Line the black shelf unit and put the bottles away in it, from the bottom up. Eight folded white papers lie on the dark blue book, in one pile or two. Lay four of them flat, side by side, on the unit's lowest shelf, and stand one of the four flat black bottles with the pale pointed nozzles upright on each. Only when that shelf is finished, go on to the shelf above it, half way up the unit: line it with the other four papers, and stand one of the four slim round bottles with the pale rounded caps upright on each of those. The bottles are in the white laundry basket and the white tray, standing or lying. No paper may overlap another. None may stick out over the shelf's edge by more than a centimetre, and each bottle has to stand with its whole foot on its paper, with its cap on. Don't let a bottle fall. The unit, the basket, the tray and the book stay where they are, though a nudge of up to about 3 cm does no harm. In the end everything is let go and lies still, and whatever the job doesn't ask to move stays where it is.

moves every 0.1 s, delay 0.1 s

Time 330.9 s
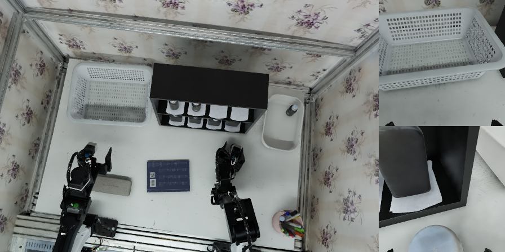C577 R543863309533533589594502465069 L409824299517543589598500481074

R499500496507500494500
R499498496506499495500
R500495496506499496500
R499493497507499496500
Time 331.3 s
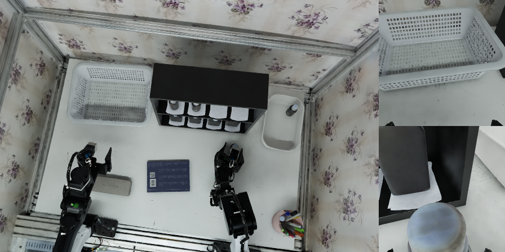C577 R543864309534527590594501465069 L409824299517543589598500481074

R499494497506500497500
R499497497503500497500
R499496497502500498500
R499497497
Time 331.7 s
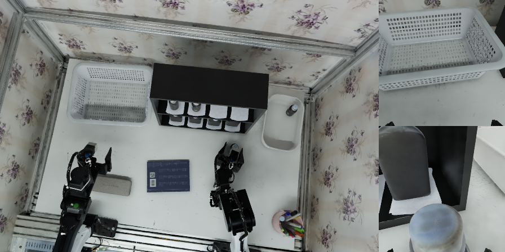C577 R543863309534523591594501465069 L409824299517543589598500481074

R499498496
R499499496
R500500498
hold
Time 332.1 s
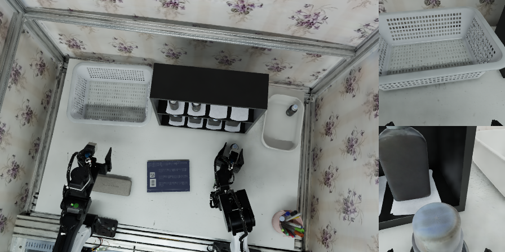C577 R543863308534521592594500465069 L409824299517543589598500481074

hold
hold
hold
R500500500500500500495
R500500500500500500495
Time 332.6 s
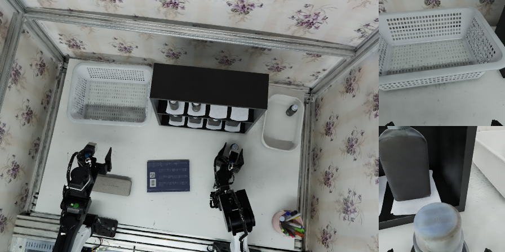C577 R543863308534521592594500465068 L409824299517543589598500481074

R500500500500500500491
R500500500500500500491
R500500500500500500491
R500500500500500500491
